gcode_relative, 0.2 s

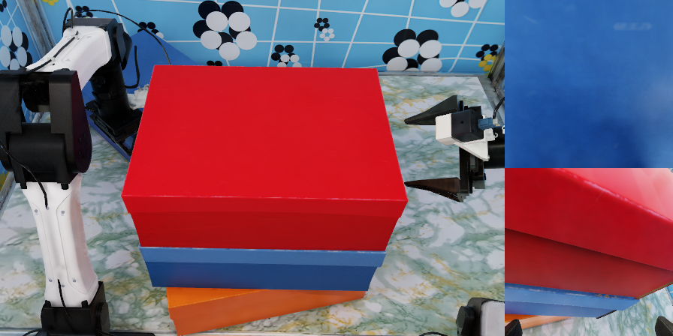R 203 -186 288, 25 89 -38, 89 -6 45, 90. L 380 311 109, -3 2 -100, -69 -72 1, 49. Camera -262 38 791, 65 2 -76, 2 -100 0

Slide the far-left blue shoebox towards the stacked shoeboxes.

T1 G91 G1 X0.0 Y0.0 Z0.0 A0.0 B0.0 C0.0 S90.3
T2 G91 G1 X10.9 Y-21.8 Z1.4 A-0.3 B-0.6 C3.6 S48.7
